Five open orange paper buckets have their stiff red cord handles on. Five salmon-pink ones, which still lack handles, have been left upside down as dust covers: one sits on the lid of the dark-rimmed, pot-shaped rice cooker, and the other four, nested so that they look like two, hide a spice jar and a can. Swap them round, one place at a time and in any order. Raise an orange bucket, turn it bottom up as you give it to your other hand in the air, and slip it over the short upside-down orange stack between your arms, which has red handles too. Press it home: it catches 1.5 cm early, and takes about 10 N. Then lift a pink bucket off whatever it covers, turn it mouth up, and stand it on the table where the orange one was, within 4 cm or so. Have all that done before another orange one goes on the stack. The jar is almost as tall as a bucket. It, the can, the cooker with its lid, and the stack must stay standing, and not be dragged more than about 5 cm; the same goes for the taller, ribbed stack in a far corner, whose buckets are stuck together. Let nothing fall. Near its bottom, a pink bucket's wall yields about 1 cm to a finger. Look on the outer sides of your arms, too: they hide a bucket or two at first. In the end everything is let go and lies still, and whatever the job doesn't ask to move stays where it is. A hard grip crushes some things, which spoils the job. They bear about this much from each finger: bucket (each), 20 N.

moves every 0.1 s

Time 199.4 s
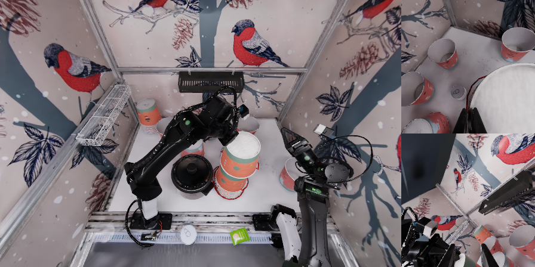C549 R576604344447467578543569558027 L534619352564563544549511413004

L497509504500498505500
L498509503499498504500
L498509503498498504500
L499508502498498503500
L499506501
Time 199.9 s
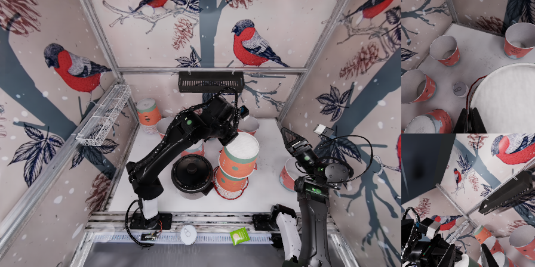C549 R576604344447467578543569558027 L533621352561566545549512414004

L499503501
hold
hold
hold
hold
L501503500
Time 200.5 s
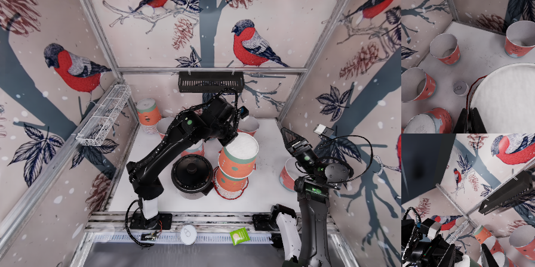C549 R576604344447467578543569558027 L533621352560566545550512414004

L501507499
L501513499498500500500
L500513498498500500500
L500504497500501497500
L499499497502501495500
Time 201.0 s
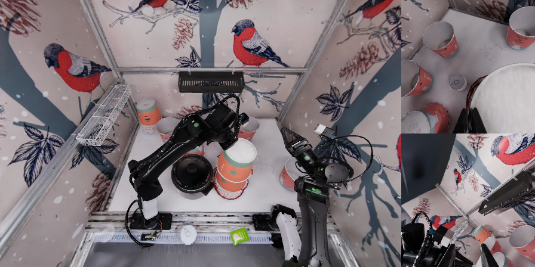C549 R576604344447467578543569558027 L534631353556572542550511414004

L498501497503501494500
L499504498503501494500
L501510499503501494500
L503514500503501494500
L504519500503501494500
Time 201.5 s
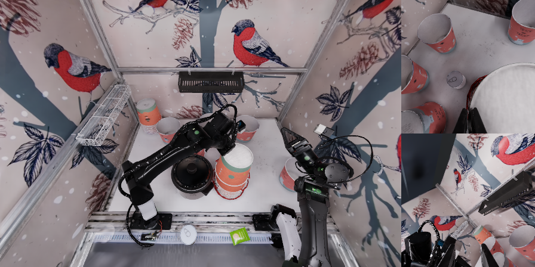C549 R576604344447467578543569558027 L533641352555572541550511414004

L504520500503501494500
L504519500504501493500
L503517500504501493500
L503509500504501493500
L503502500504501494500
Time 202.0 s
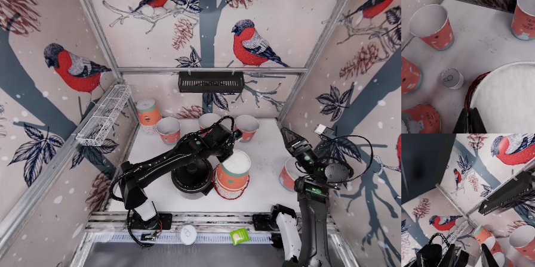C549 R576604344447467578543569558027 L533653353557570542550511414004

L502499499502501495524
L502499499502501497524
L501498499501501498514
L500498498
L500499497
L500498497
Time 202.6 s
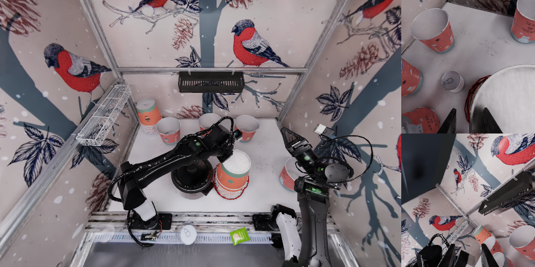C549 R576604344447467578543569558027 L534653353558569544551511414027

L500504498
L499509497
L499517497
L499524498
L500529498
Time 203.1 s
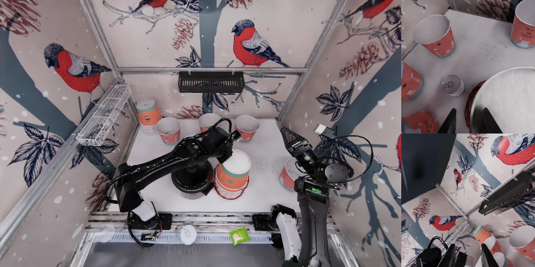C549 R576604344447467578543569558027 L534653353562564546551511415027

L499534497497501504500
L498532497496501505500
L497529496495501506500
L496528495495501508500
L495528495494500508500
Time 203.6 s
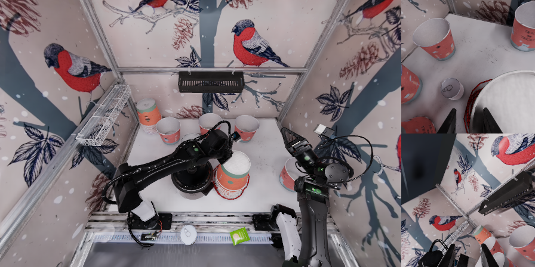C549 R576604344447467578543569558027 L535655354564561547551511415027

L495527495494500508500
L495527495494500508500
L495526495495501508500
L495526495495501508500
L495523496495501507500
L495518496496500506500
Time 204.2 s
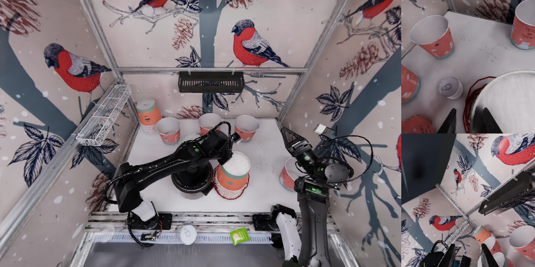C549 R576604344447467578543569558027 L535657354564562546551511415027

L495518496496500506500
L495518497496500506500
L495513496496500506500
L495507496496500506500
L495495496497500506500
L495483496497500506500
L494472496498501505500
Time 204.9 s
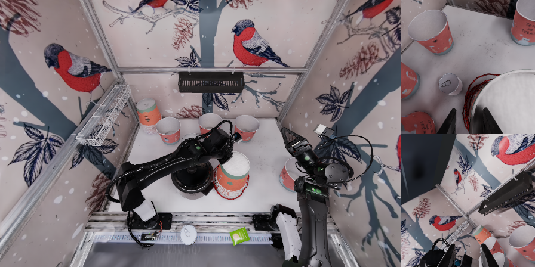C549 R576604344447467578543569558027 L535657353560568543551510414027

L494461496
L497457498
L501453501504500494500
L504457503506500492500
L506461504507500490500
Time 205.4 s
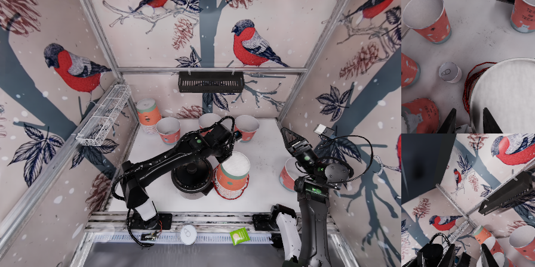C549 R576604344447467578543569558027 L531654351552576539550510414027

L508462505508501490500
L509461506508501489500
L510460507508501488500
L511459507509501488500
L510463507508500488500
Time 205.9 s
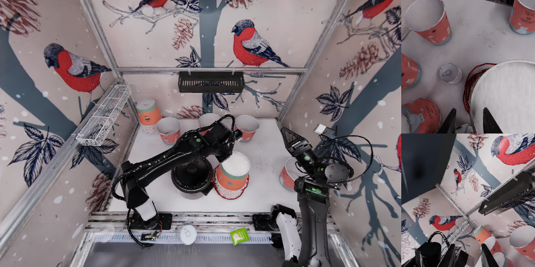C549 R576604344447467578543569558027 L532651351554574539549510414027

L508471506507500490500
L505479504505500493500
L502483502504500495500
L500487501503500497500
L499493500
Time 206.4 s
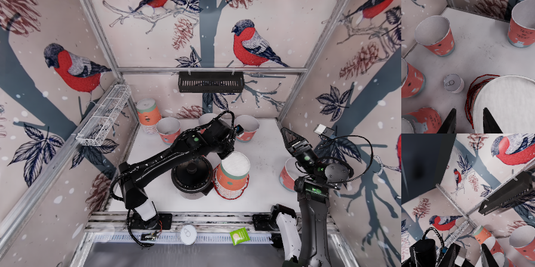C549 R576604344447467578543569558027 L534645352560568543550511414027

hold
L499503500
L499504500
L499503500
L500503500
L500503499
L500503499
L500503499
L500503499
L499503500
L494505504499499501500
L489507507499497501500
L475513517499494501500
L461518527499491501500
L447520537499487500500
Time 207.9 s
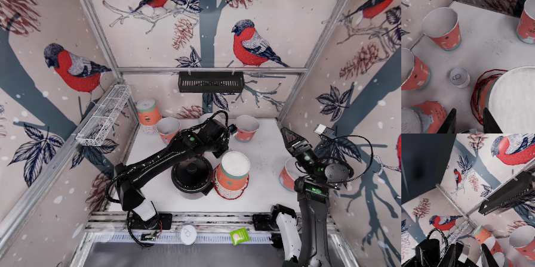C549 R576604344447467578543569558027 L525649358555570546556511418027

L442519541501486499500
L441519541501486498500
L442520540502487498500
L443520540502487498500
L443521539503488498500
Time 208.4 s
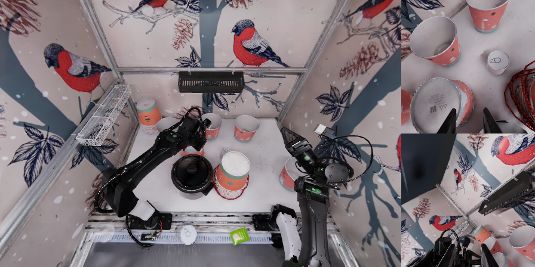C549 R576604344447467578543569558027 L499659374542571557573511433027

L443521538504488497500
L442521538504488497500
L447517534505489497500
L452514532505490497500
L467511523504494497500
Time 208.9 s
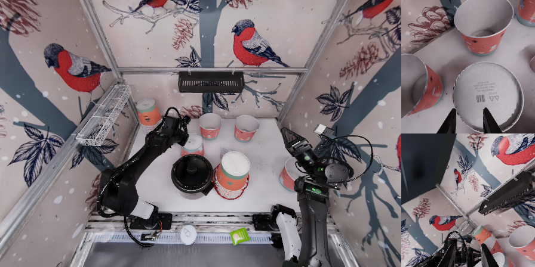C549 R576604344447467578543569558027 L475666388530568566585512449027

L478510517503497498500
L491509510
L498511505
L500511503
L500512502
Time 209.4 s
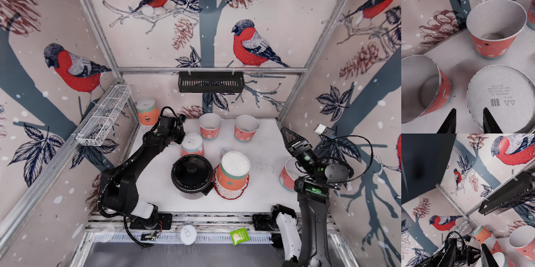C549 R576604344447467578543569558027 L471666391530565570586513451027

L499512501
L499512501
L499511501
L499506501
hold
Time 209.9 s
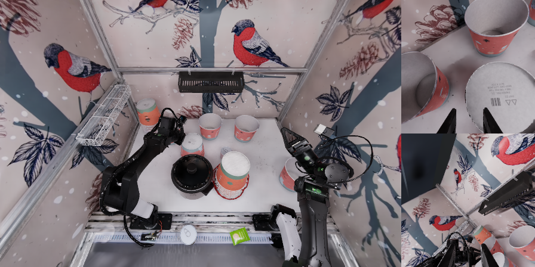C549 R576604344447467578543569558027 L471669391530567568586512450027

hold
hold
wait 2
L500507503
L501513506
L503522512
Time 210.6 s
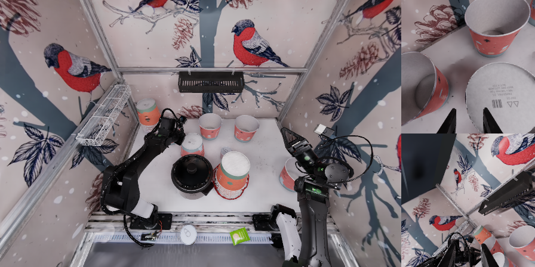C549 R576604344447467578543569558027 L471671392530567568586512450027

L505526517
L505524517
L505518514
L504512511503499499500
L504510510503499499500
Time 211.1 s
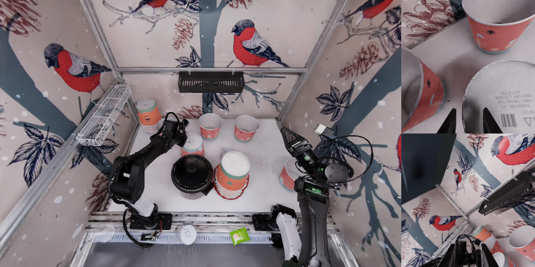C549 R576604344447467578543569558027 L473681397530568567586511450027

L503506507
L502503505
L501501502
L501501501
L501502501
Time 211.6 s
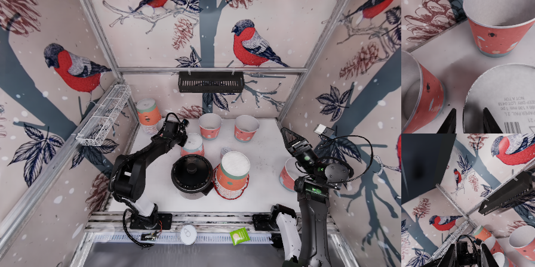C549 R576604344447467578543569558027 L473682398531566568586512450027

L501502500
L501502500
hold
hold
hold
hold
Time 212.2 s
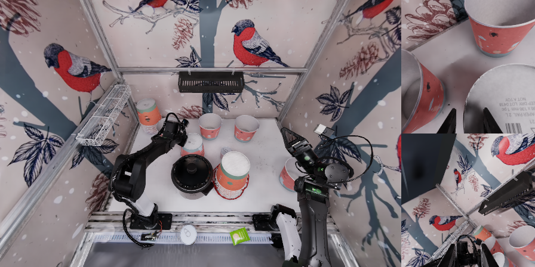C549 R576604344447467578543569558027 L473682398530566569586511451027

L500501500500500500479
L500501500500501500479
L501501500500501500490
hold
hold
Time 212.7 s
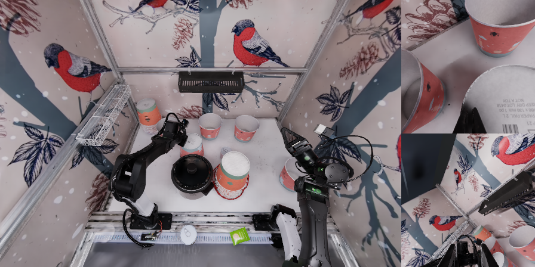C549 R576604344447467578543569558027 L473682399530566569587512451004

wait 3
L500494499
L500488499
L500482499
L500476499
L500477500
L500478500
L501482500
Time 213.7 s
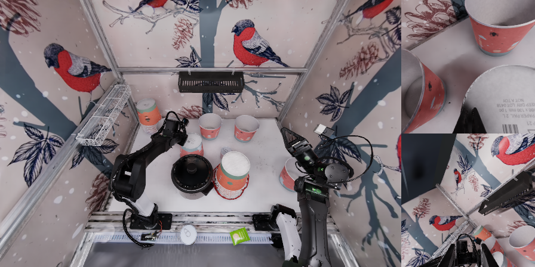C549 R576604344447467578543569558027 L473681398529568567586511451004

L501482500
L501481501503500499500
L501480502504500499500
L501481502504500499500
L501485501503500499500
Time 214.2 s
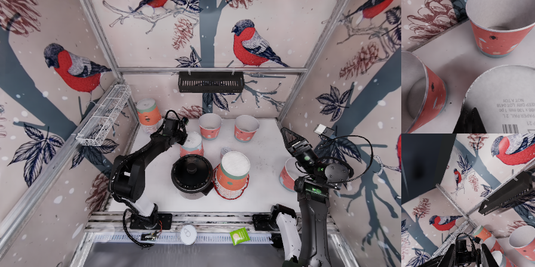C549 R576604344447467578543569558027 L473678398530567568586511451004

L500491500
L500497500
hold
hold
hold
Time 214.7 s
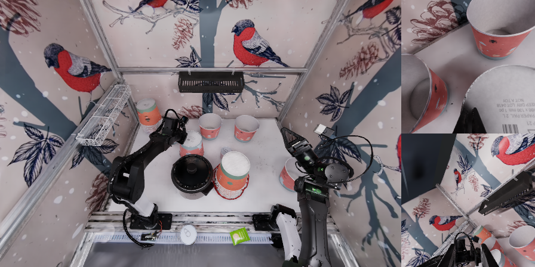C549 R576604344447467578543569558027 L473676398530567568586512451004

hold
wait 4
R499502502501499500523 L500495500
R498503504501499500523 L500488500
R493509511501499500512 L500477499
R491515519500499501500 L499469497501500499500
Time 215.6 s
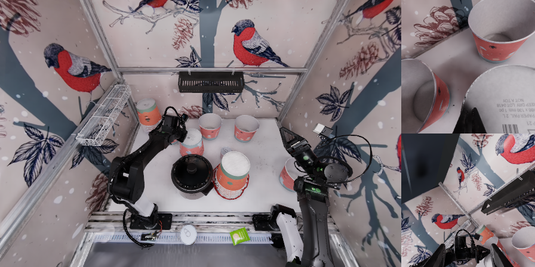C549 R573604344444465575541567562049 L473672399530566569587512451004

R486523529 L498462493502500499500
R485528536499504502500 L497457489503500499500
R485527535500506501500 L497454488503500499500
R488523532501509500500 L496454489502500499500
R495514523503510500500 L497457492501501498500
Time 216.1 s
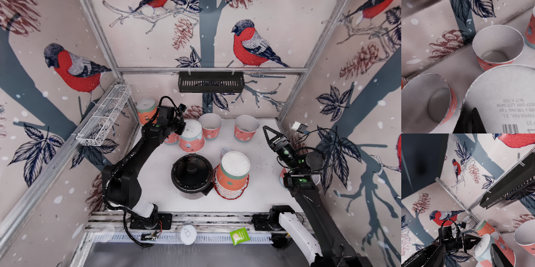C549 R564614355442467575538571560049 L473651398532560574587513452004

R498507516504509500500 L497460493500501498500
R503504509503507500500 L505461501500501489500
R504502505502505500500 L512462509500501480500
R504502502502503499500 L527479511496502470500
R502503501 L539497511491503464500
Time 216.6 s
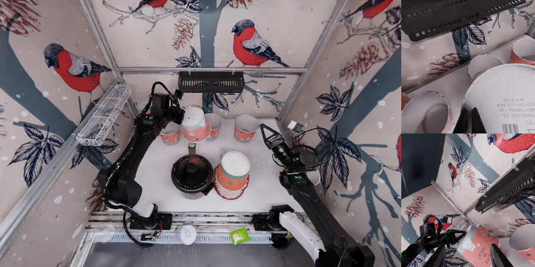C549 R564615359446467577541570559049 L477632399544548576587498451004

R502504501 L548511508487505461500
R502504501 L553515507486505460500
R501504501 L557516504485507460500
R501503501 L557513503485507460500
R501502501 L555510502485507460500
